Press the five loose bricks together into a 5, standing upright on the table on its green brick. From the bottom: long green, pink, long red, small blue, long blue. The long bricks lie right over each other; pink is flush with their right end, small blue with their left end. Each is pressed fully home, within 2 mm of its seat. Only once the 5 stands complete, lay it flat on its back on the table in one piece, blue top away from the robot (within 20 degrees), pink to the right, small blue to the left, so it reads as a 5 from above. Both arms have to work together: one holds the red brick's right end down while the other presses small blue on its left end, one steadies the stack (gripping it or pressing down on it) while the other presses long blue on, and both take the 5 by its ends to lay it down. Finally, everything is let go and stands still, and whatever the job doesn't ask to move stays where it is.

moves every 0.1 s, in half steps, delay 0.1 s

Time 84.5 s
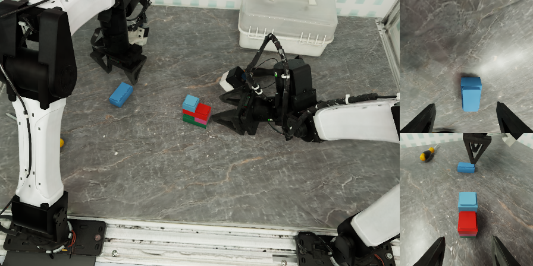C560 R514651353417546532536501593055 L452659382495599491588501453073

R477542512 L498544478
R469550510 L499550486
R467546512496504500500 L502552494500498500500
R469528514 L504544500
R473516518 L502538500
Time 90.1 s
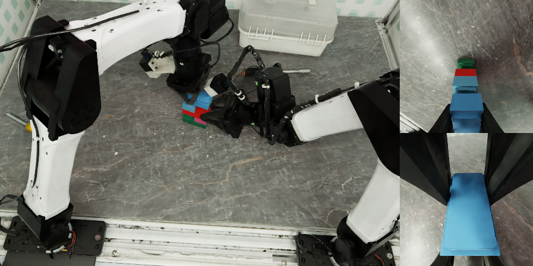C560 R506659356418546533538500593031 L499648358509600497537499593031

R518550475479504487490 L500496500
R518550475479504487490
R518550475479504487490
R518550475479504487490
R518550475479504487490
R518550475479502487490
R518550475479504487490
R518550475479502487490
R518550475479504487490
R518550475479504487490
R518550475479504487490
R518550475479504487490
R518550475479504487490
R518550475479504487490 L500502500500500498490
R518550475479502487490 L500502498502502496490
R518550475479504487490 L500506498
R518550475479502487490 L500506498500502496490
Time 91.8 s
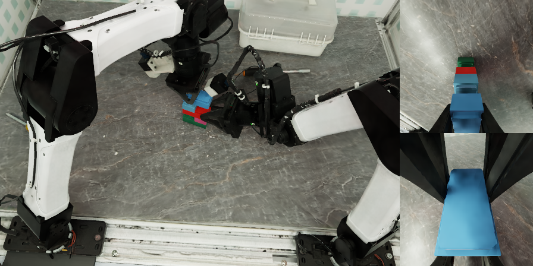C560 R506659356418546533538500593031 L499648358510599497537499593031

R518550475479504487490 L502500504
R518550475479504487490 L502500504502502498490
R518550475479502487490 L498504502500502500490
R518550475479504487490 L496508502
R518550475479502487490 L496512502498502502490
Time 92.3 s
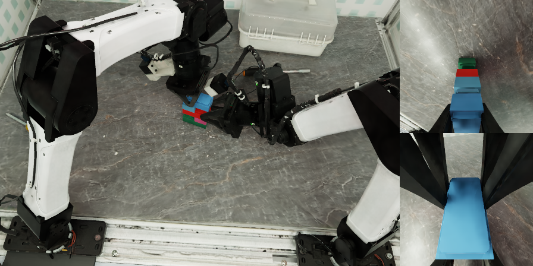C560 R506659356418546533538500593031 L499650358511599497537499593030

R518550475479502487490 L496516502496502504490
R518550475479504487490 L496514500
R518550475479504487490 L496514502
R518550475479504487490 L496512502
R518550475479502487490 L496512502
R518550475479504487490 L496512502
R518550475479502487490 L496512502
R518550475479502487490 L496512502
R518550475479504487490 L496512500
R518550475479504487490 L496512500
R518550475479502487490 L498512500
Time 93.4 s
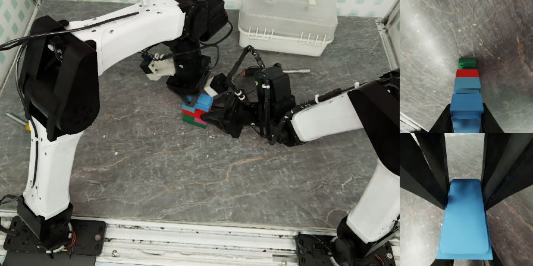C560 R506659356418546533538500593031 L499650358510599496538500592030

R518550475479502487490 L498512500
R518550475481502487490 L482514501496498506490
R518550475479502487490 L466516500497496512490
R518550475479504487490 L464516502497496514490
R518550475479502487490 L462516505499496516490
R518550475479502487490 L460516507499496518490
R518550475481502487490 L456516507501494518490
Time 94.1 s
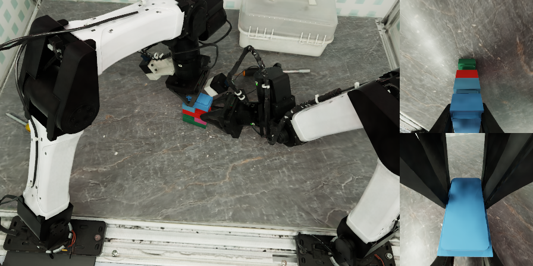C560 R506659356418546533538500593031 L499650358511599495538500592030

R518550475479502487490 L460514507501496518490
R518550475479502487490 L460514507501496518490
R518550475479502487490 L476510496497498512490
R518550475479502487490 L489506485494500504490
R518550475479502487490 L489504485494500504490
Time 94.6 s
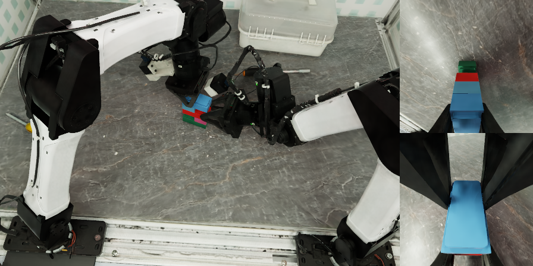C560 R506659356418546533538500593031 L498651358510599495538501592031

R518550475479502487490 L487504487494500504490
R518550475479502487490 L487504487494500506490
R518550475481502487490 L487504487494500506490
R518550475481502487490 L487504487494500506490
R518550475479502487490 L487504487494500506490
R518550475479502487490 L487504487494500506490
R518550475479502487490 L487504487494500504490
R518550475479502487490 L489504487494500504490
R518550475479502487490 L489504487496500504490
R518550475479502487490 L489504487496500504490
R518550475479502487490 L487512487494500506490
R518550475481502487490 L487518487494500506490
R518550475479502487490 L487524487494500506490
R518550475481502487490 L485532487495500508490
R518550475479502487490 L485538489495500508490
R518550475479502487490 L485544489493500511490
R518550475479502487490 L485544489493500511490
R518550475479502487490 L485542489493500511490
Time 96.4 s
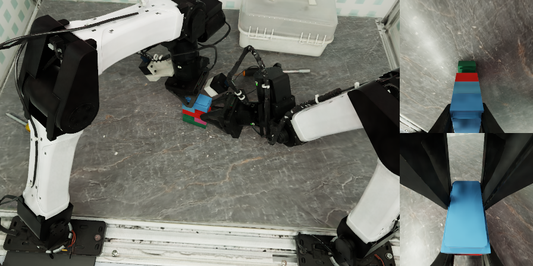C560 R506659356418546533538500593031 L498651358511599495538500592031

R518550475479502487490 L485542489493500511490
R518550475479502487490 L485542489493500511490
R518550475479502487490 L485542489493500511490
R518550475479502487490 L485542489493500511490
R518550475479502487490 L485542489493500511490
R518550475479502487490 L485542489493500511490
R518550475479502487490 L487538489493500511490
R518550475479502487490 L487532491493500511490
R518550475479502487490 L491520493495500508490
R518550475479502487490 L494506494496500506490
R518550475479502487490 L496494496498500504490
R518550475479502487490 L500482498500500502490
R518550475479502487490 L500478500500500500538
R518550475479502487490 L500476500500500500538
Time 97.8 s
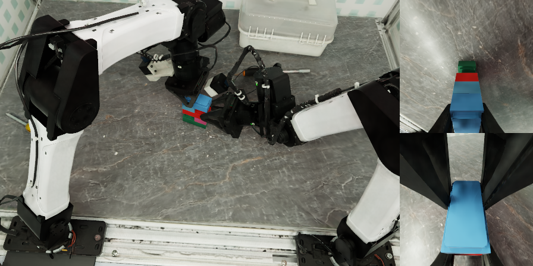C560 R506659356418546533538500593031 L498651358510599495538501592033

R518550475479502487490 L502468502502500498531
R518550475479502487490 L515458517509500491500
R518550475479502487490 L522438525515500487500
R518550475479502487490 L524424526515500487500
R518550475479502487490 L522414527515502487500
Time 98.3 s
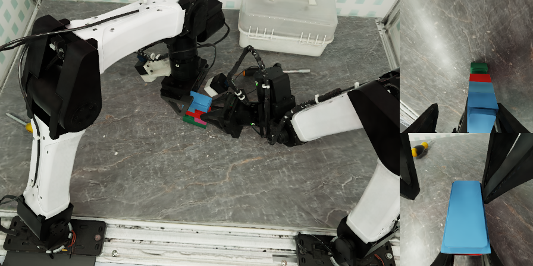C560 R506659356418546533538500593031 L496649355505599489538508592067

R518550475479502487490 L520410525515504485500
R518550475479502487490 L509428521520522477511
R518550475479502487490 L503446520526540468511
R518550475479502487490 L500462522543570453506
R518550475479502487490 L506456534560592434500
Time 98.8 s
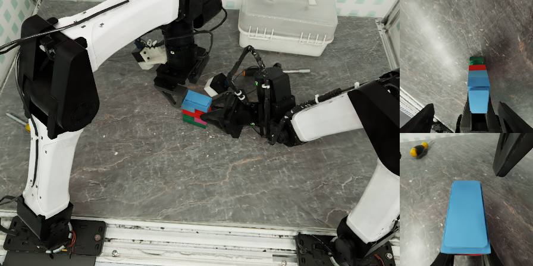C560 R506659356418546533538500593031 L493642355508599489549506587077

R518550475479502487490 L517452547581610422500
R518550475479502487490 L530448564597620417500
R518550475479502487490 L539450569611626422500
R518550475479502487490 L541446573623628425500
R518550475479502487490 L541440573636624433500
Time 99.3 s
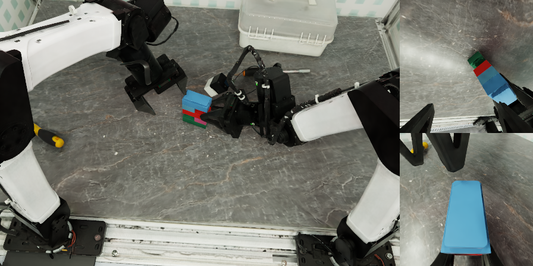C560 R506659356418546533538500593031 L485647352538593500585466541077

R518550475479502487490 L537430574646622438500
R518550475479502487490 L535420572659616445500
R518550475479502487490 L533414572667612450500
R518550475479502487490 L531412568674604458500
R518550475479502487490 L529408566678598464500
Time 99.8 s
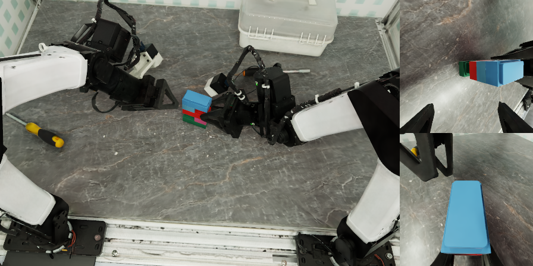C560 R506659356418546533538500593031 L482653355566573514571444457077

R518550475479502487490 L530408562682592469500
R518550475479502487490 L530406556685586473500
R518550475479504487490 L530412552689580479500
R518550475479502487490 L527422544691576483500
R518550475479502487490 L525426538696570487500
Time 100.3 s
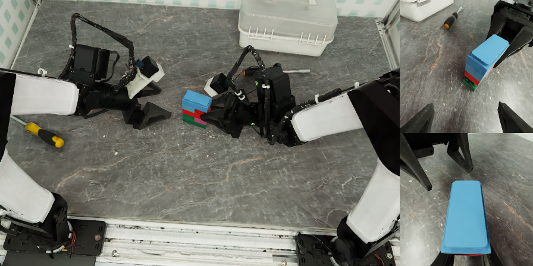C560 R506659356418546533538500593031 L482656359584548525529498404077

R518550475479502487490 L522422535700566490500
R518550475479502487490 L520418531704558492500
R518550475479502487490 L518416527704554494500
R518550475481502487490 L522420523686546495500
R518550475479502487490 L525426518668538496500
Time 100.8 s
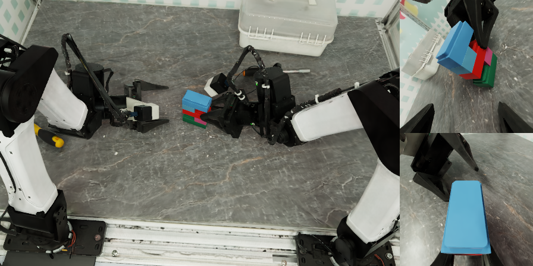C560 R506659356418546533538500593031 L484659362594523524499576435077

R518550475479504487490 L527450520628522497500
R518550475479502487490 L534464522594512498500
R518550475479502487490 L529468520562506498500
R518550475479502487490 L527470516542502497500
R518550475479502487490 L519470513528500496500
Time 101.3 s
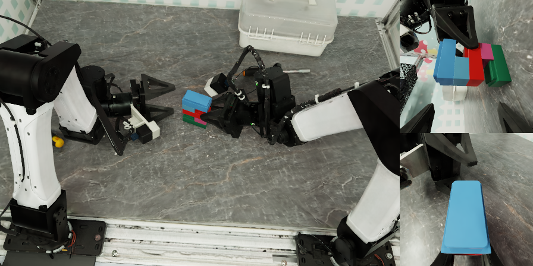C560 R506659356418546533538500593031 L487657364597510520493599487077

R518550475479502487490 L515470513524500494500
R518550475479502487490 L511468511520502495500
R518550475479502487490 L511468509518502495500
R518550475479502487490 L511468509518502495500
R518550475479502487490 L511468509518502495500
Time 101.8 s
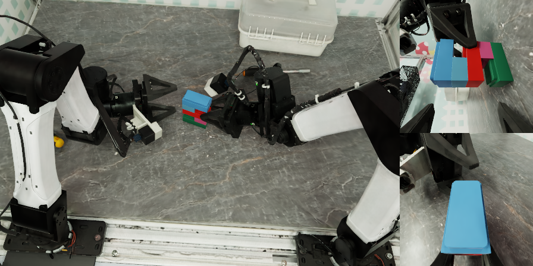C560 R506659356418546533538500593031 L488657364597509521493599490077

R518550475479502487490 L509470507518502495500
R518550475479502487490 L506470506516502495500
R518550475479502487490 L504474504514502495500
R518550475479502487490 L502478504510502495500
R518550475479502487490 L502484502508500497500
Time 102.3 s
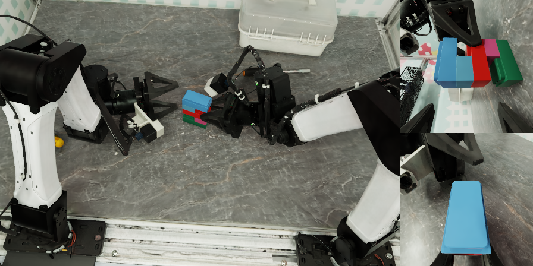C560 R506659356418546533538500593031 L489655365597507522494600495077

R518550475479502487490 L500490500
R518550475479502487490 L500494498
R518550475479502487490 L500496498
R518550475479502487490
R518550475479502487490
R518550475479502487490
R518550475479502487490
R518550475479502487490
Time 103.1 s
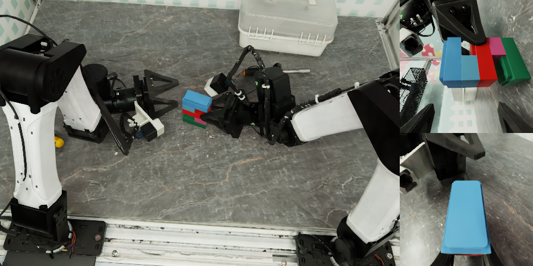C560 R506659356418546533538500593031 L489654366597506522495600498077

R518550475479502487490
R518550475479502487490
R518550475479502487490
R518550475479502487490
R518550475479502487490
R518550475479502487490 L508502493500504500500
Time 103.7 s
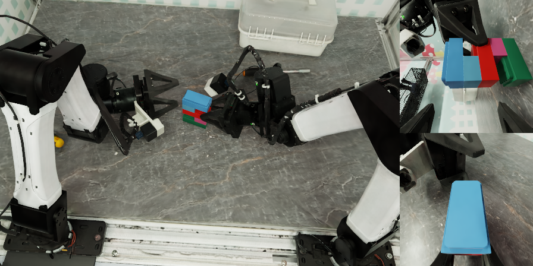C560 R506659356418546533538500593031 L489653365597506522495600498077

R518550475479502487490 L517502487500506500500
R518550475479502487490 L523502480500510500500
R518550475479502487490 L525502480500510500500
R518550475479502487490 L521502483500508500500
R518550475479502487490 L521502483500508500500
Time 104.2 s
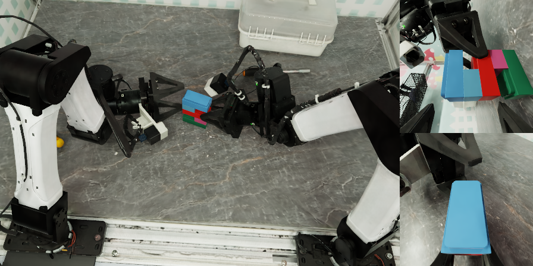C560 R506659356418546533538500593031 L493653362598506517495600498077

R518550475479502487490 L517502485500508500500
R518550475479502487490 L513502487
R518550475479502487490 L508502493
R518550475479502487490 L504502498
R518550475479502487490
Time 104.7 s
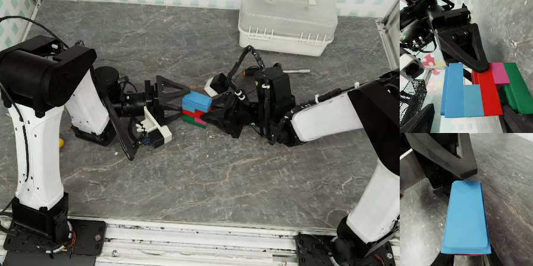C560 R506659356418546533538500593031 L496653360599506513494600498077

R518550475479502487490
R518550475479502487490
R518550475479502487490
R518550475479502487490
R518550475479502487490
R518550475479502487490 L498502500500500500460
R518550475479502487490 L498502500500500500460
R518550475481504487490 L500494500504502498460
R518550475481504487490 L500494502504502498460
